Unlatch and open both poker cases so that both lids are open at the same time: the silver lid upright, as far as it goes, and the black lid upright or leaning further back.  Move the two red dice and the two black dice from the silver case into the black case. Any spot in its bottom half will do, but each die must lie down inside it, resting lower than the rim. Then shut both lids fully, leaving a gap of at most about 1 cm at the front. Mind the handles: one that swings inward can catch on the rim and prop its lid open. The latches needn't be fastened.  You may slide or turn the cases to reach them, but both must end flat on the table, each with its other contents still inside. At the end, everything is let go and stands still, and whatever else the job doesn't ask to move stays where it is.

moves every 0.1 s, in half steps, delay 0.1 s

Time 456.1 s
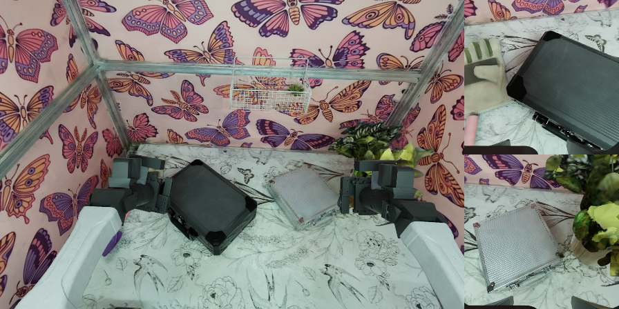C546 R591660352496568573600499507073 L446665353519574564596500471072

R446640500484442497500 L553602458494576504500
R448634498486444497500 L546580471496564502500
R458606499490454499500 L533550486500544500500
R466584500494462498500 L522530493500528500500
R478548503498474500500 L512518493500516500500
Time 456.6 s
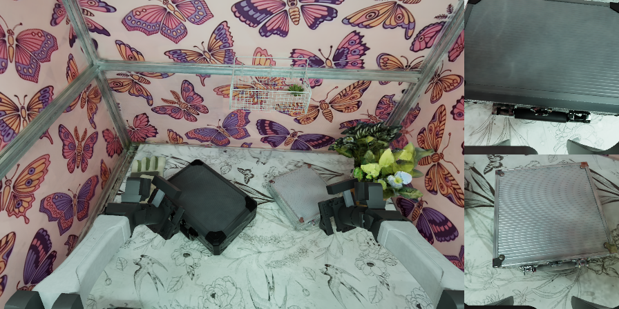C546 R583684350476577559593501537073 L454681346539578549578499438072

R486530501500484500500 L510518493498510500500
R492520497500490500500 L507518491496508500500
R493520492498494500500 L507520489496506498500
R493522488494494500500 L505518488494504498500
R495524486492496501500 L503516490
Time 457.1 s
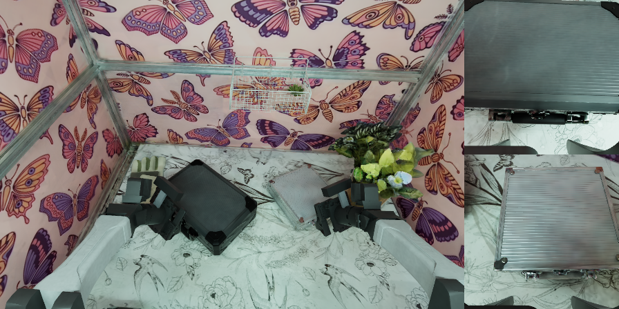C546 R581686352472576559590500543073 L455682346542577548575500434072

R495522486492496501500 L502506496
R497518488494498500500 L500502496
R497510492
R500502496
hold
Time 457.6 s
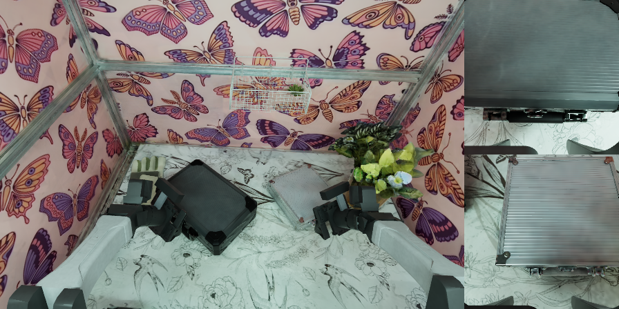C546 R580689350471577556589501545073 L455683345542578546575499434072

hold
hold
R507504510498500500463 L502504504489500511468
R513508519498500498463 L507508510475500522468
R518512529498498498476 L507510520468500532480
R523502541 L502504528466498536500
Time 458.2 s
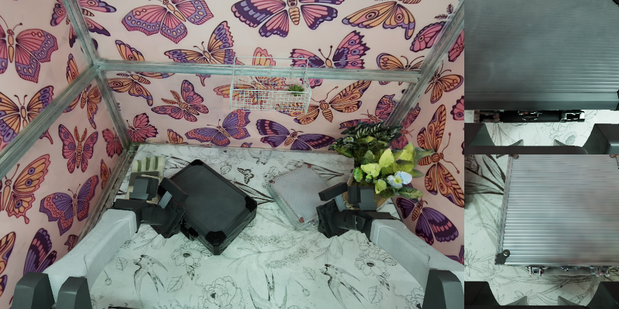C546 R580692350470579553589503546033 L457685345540583538572497431037

R527494548504500498508 L493502522468494538500
R527490550 L489502515468492538500
R525492548506498498500 L488500507478490528500
R525496542 L488498503487490519500
R520494533 L490494503495490512500
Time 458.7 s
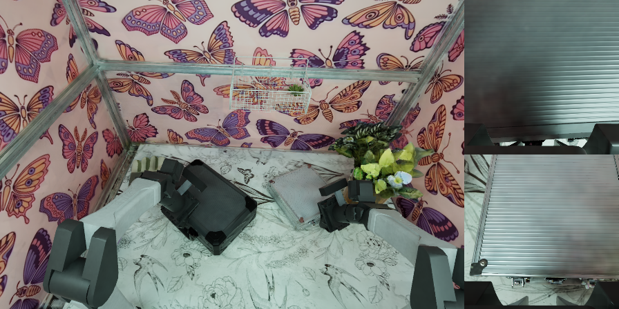C546 R584695356470580551588503547035 L460687350525595521571497430039

R514488525 L495492510499492508500
R506484528 L501492520500494506500
R502482532506500500500 L503492522502494504500
R500484534 L503492520502494504500
R498486532 L501492516504494504500
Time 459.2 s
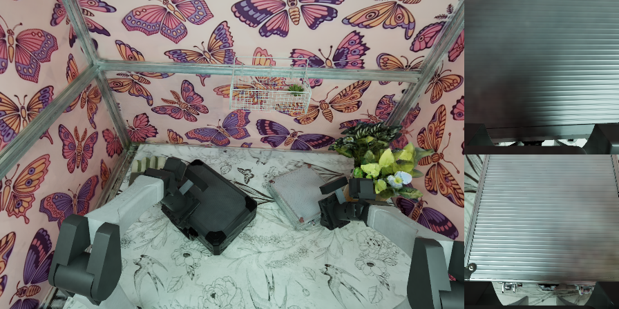C546 R585696358470581551588503548035 L460687350522596518572497431039

R498488528 L499492514504494504500
R496488528 L499492516504494504500
R498488526 L499492516504494502500
R499486522 L499492516504494502500
R503486518504504500500 L499492514504496502500
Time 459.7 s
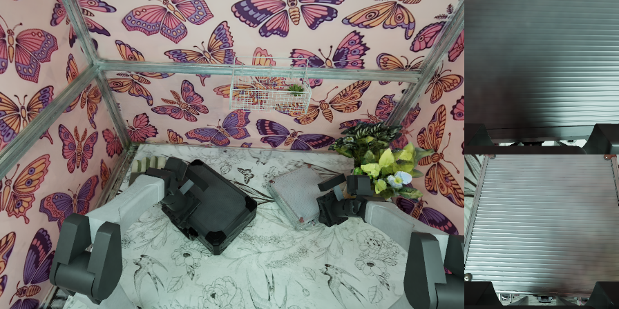C546 R584696360469581551587503549035 L460687350521596518573497431039

R503486518504504500500 L499494512
R503486518504504500500 L501496510
R503486518504504500500 L500498506
R503488514 L502500506
R503490512 L502500506
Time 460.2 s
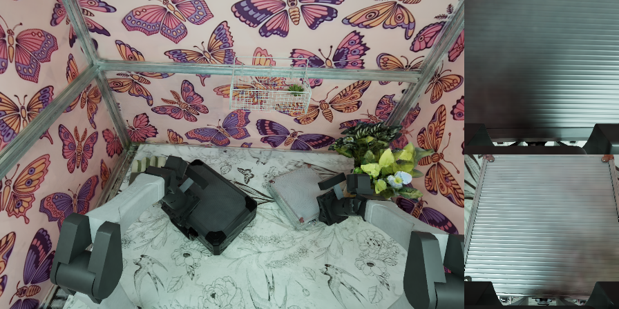C546 R584695361470580551588503548035 L459686351520596519574498433039

R503492512 L502500504
R503492510 L502500504
R503494510 L502500504
R501494508 L502500504
R501496508 L502500504
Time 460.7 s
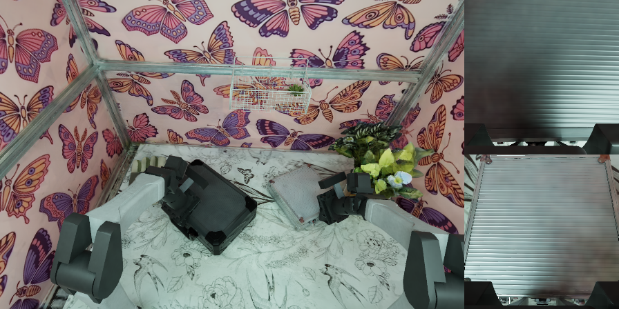C546 R585695362470580551588503547035 L459686351520596519574498433039

R500496506 L502500504
R500496506 L502500504
R500498506 L500500504
R500498506 L500500504
R500498504 L500500504
L500500504
L500500504
L500500504
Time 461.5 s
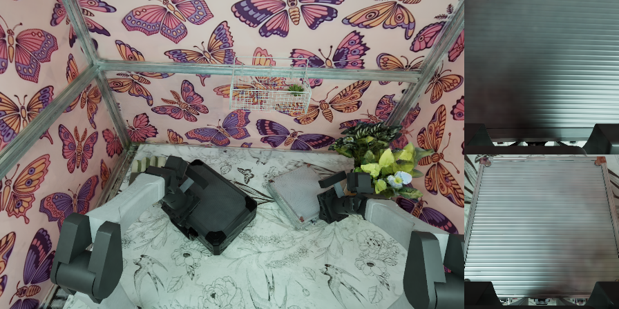C546 R585694363471580553588502547035 L459686351520596519574498433039

L500500504
L500500504
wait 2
R498500500500500500465 L500500506502500500461
R498500500500500500465 L502500506502500500461
R498502498500500500478 L506500502500500498474
R498502498498500500480 L506500502500500498480
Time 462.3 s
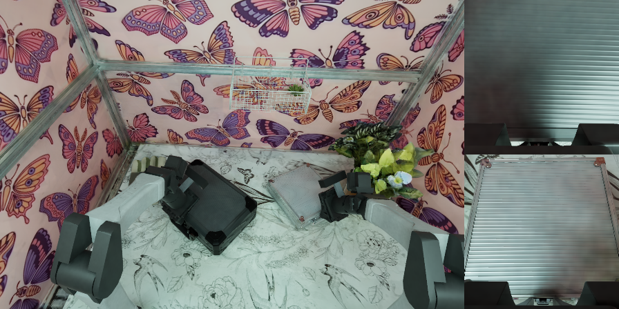C546 R585694363471579553588502547022 L459686352518596520574500433021

R498502498498500500480 L506500502500502498480
R500502498498500500480 L506500502500502498480
L506500502
L506500500
L506500502
L506500502
L506500502
L506500502
R500500498510500505490 L502502498511500487490
R502500498523500512490 L498504496523500478490
R502502496537500520490 L496506494536502466490
R499502492544500523490 L500506494541504459490
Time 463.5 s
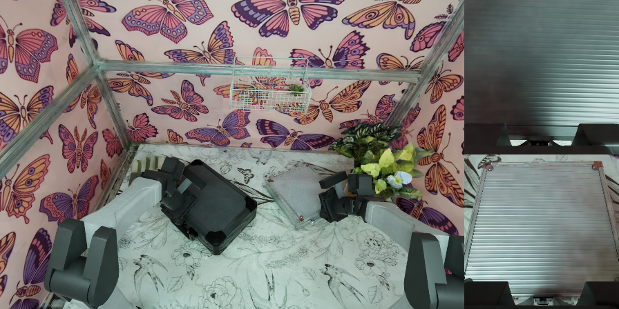C546 R584694364468575558588501547021 L459686352523593527575501433021

R499502492546500523490 L499506492541504457490
R501502492544500523490 L499508492541504457490
R501502490544500525490 L499508492539504459490
R499502490544500525490 L499508492538504463490
R499502490542500523490 L501506492524504476490
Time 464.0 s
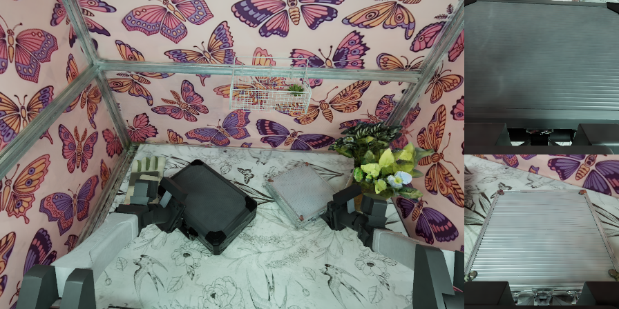C546 R585694363459550576588500547020 L458687351546572551574499433021

R499502492540500523482 L502504494513502487490
R499502492525500516482 L502504494504502494490
R500500500500500500482 L500500500500500500490
R500500500500500500490
hold
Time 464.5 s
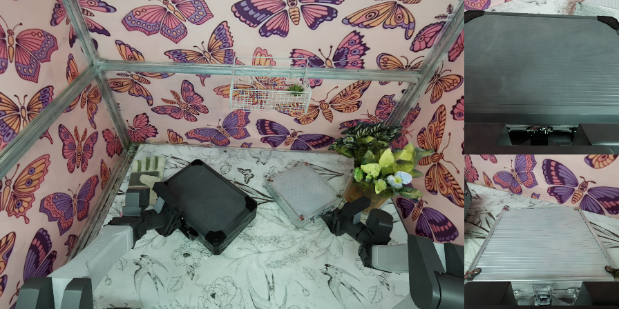C546 R585694364454531583588501548019 L458687351552565556574499433021

R504502494 L498500498
R502502494 L498498496
R502502494 L496498496
R502502494 L496498496
R504502494 L496498496
R502502494 L496498496
R500502494 L498498496
R500502494 L498498496
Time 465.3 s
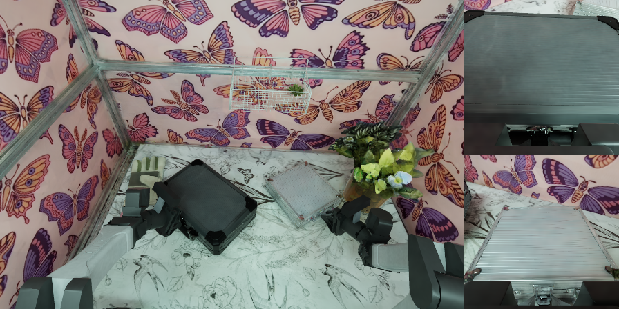C546 R585694364454531583588501548019 L458687351552565556574499433021

R500502496 L496498496
L496498496
R499504490500500502490 L495500492500500498490
R499506484502502504490 L495502490
R499504484 L495502490
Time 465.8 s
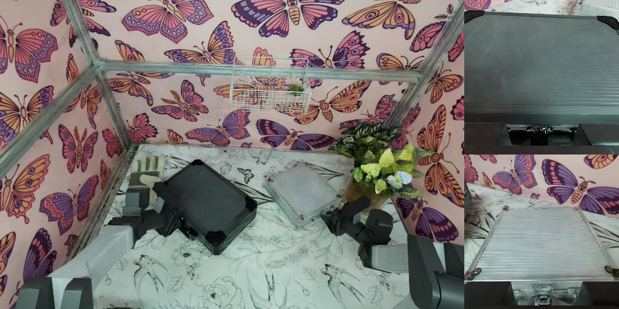C546 R585694363455530584588501547019 L458687351552565556574499433021

R499504490 L499502488
R502504494498500502515 L499502488502502498517
R502504496498500502515 L499502488502502498517
R502504496498500502514 L499502488502502498517
R500506494 L497506482
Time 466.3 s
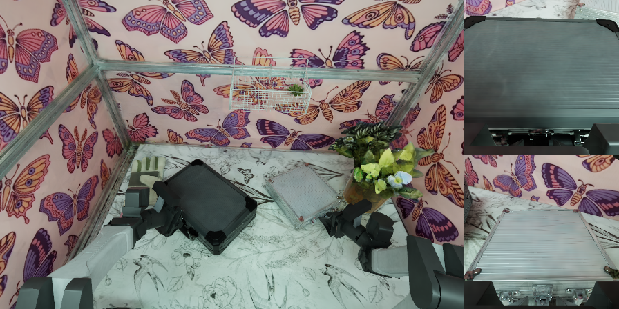C546 R585694362455528585588500547034 L458686353553562558573501432038

R500508494 L496514474490498499500
R500508494 L496514474490498499500
R500506496 L497514478490498501500
R500506496 L499512482490498501500
R500506498 L499508488492500501500
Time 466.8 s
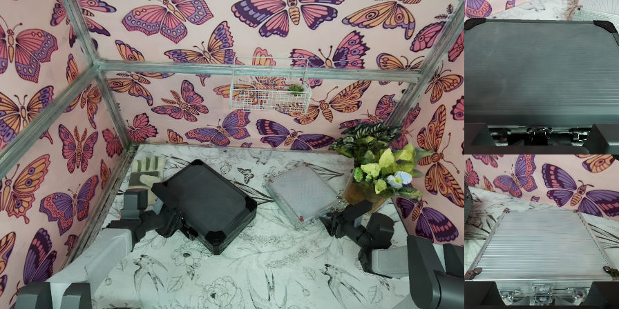C546 R585694362455528585588500547032 L458687351553562558573500432037

R500506498 L500504494
R496506502 L500504500489500509500
R494506506 L503504508483500517500
R493506513 L501502512487498515500
R491504517 L499500514493498513500
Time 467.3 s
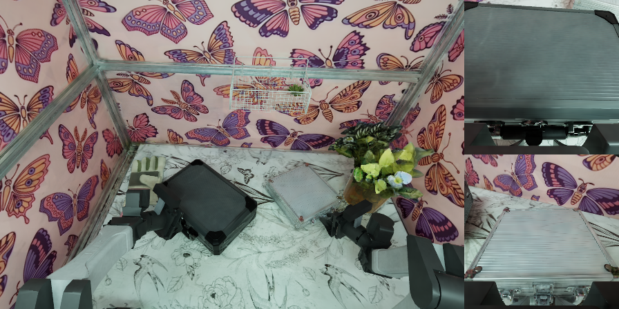C546 R585695362455529584588501547032 L458688349552568552573497432037

R495498518 L492502507497496508500
R497490520 L493502509498498506500
R501486520 L495498512
R501488518 L497496516
R501488518 L497494514
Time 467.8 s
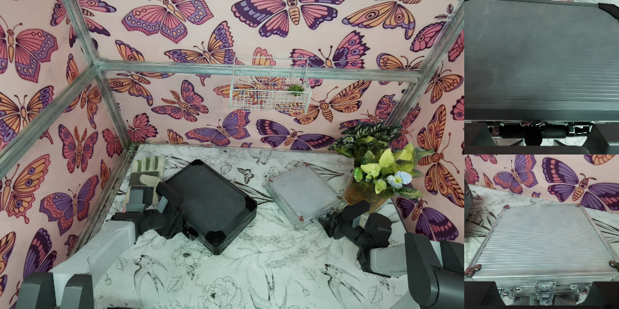C546 R584696362454530584588503547032 L458689349549571550574496432037

R501488518 L499494510
R501490516 L500496506
R501496508
hold
hold
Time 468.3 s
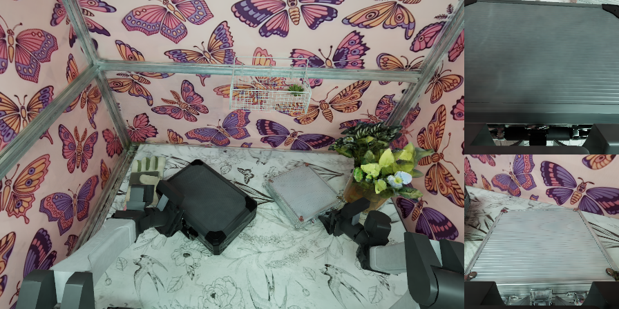C546 R584695364455529585589502546032 L458688350548571551574498433037

hold
hold
R500498500500498500468 L500500502500500500463
R500498500500498500468 L500500502500500500463
R500498500500500500478 L500500500500500500476
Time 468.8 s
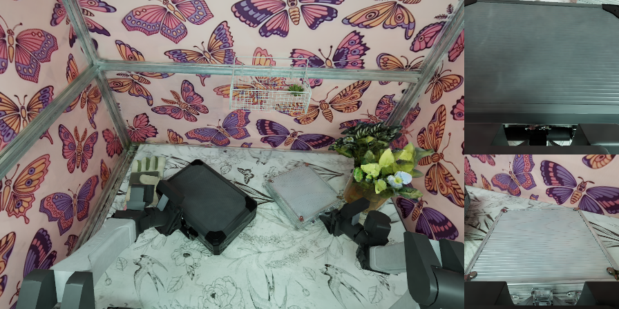C546 R584695364455529585589502546022 L458688350548571551574499433022

R500500500500500500479 L502498500500500498481
R502500500500500500479 L502500500500500500481
R502498500 L502500500500500500481
L502500500
L502500500
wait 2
R490500473496502496490 L502502500511500489490
R484498445494506494490 L500504500523500480490
R478500417487514491490 L500506500534500470490
R473500404483516491490 L502506500540502465490
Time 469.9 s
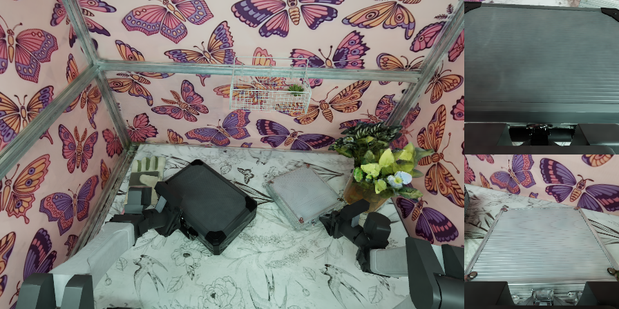C546 R583695360458532585590502544022 L457689350551566555574499433020

R471502404479518491490 L504506500540502463490
R476506405477520492490 L504506500540502463490
R482514411477520492490 L504506500538502463490
R488522415475520492490 L504506500536502466490
R498514440480516493490 L502504500524502476490
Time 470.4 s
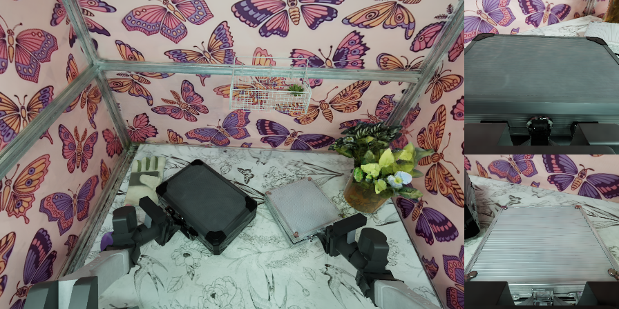C546 R576691343467540585593500536022 L457690350563537568574499432020

R506500464484512495490 L502498498513500487490
R511488481488508497490 L495496480500496500490
R510472493492506499490 L486496465492494507490
R506472500496504500490 L481496453481492515490
R504478502 L480498445472492524490
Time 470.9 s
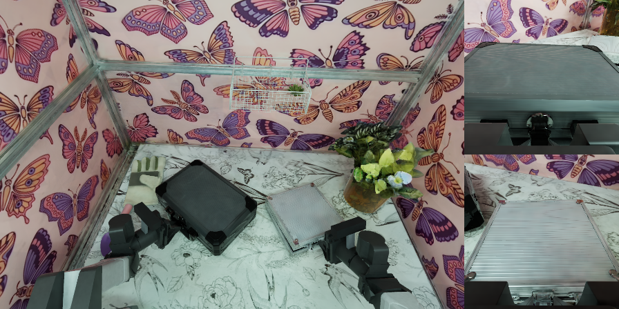C546 R576690337471548583594500533022 L457689349564530570574499433020

R502488502 L476504445464490528490
R502490502 L472506448458490533490
R502490502 L472508448460490533490
R502490502 L470510448462490531490
R502490504 L475502460471492522490
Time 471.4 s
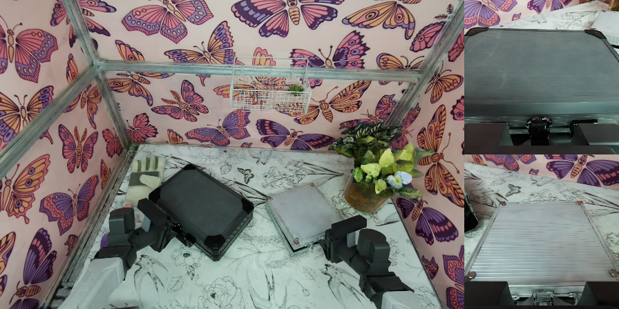C546 R576689337471549582594500533022 L455687342555552565577499436019

R500490504 L480488473481494515490
R500490506 L487476485489496509490
R498492506 L491466493494496506490
R500492506 L494460496496496504490
R500492504 L494456500
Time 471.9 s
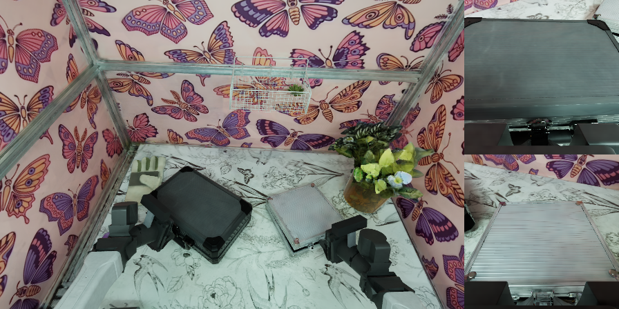C546 R576689337471550582594500533022 L454684340550563560578498437019

R500492506 L490466501
R498494504 L490476499
R498496504 L490486497
R500496504 L492488497
R500496504 L490488497
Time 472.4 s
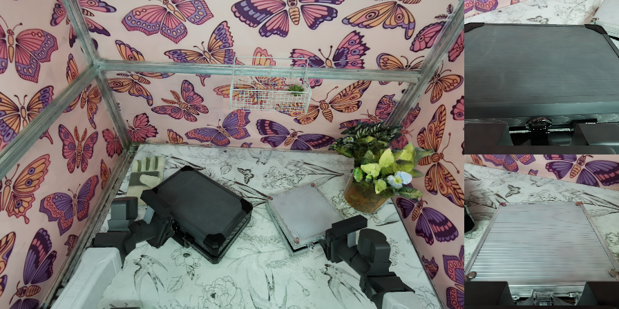C546 R576688337472549582595500532022 L455681340550563559578498437019

R500496504 L490488497
R500496504 L490488497
R500496504 L492488497
R500496504 L492488497
R500498502 L490488497
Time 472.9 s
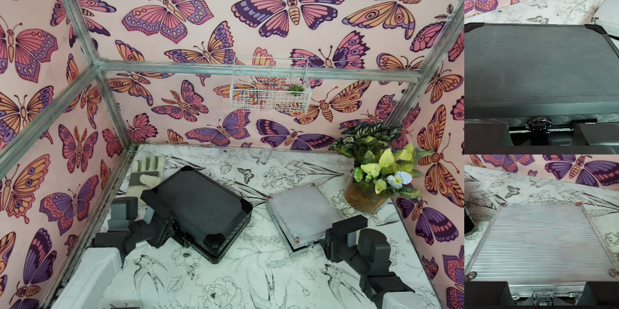C546 R576688337472549583595501532022 L455681340550563559578498437019

L490488497
R498474506500498498490 L498468504502492502490
R497448508498496496490 L507448510502488502490
R493418518494496496490 L511416521502488500490
R489408521492496495490 L516390531506490498490
R486418523483496493490 L525378544508494495490
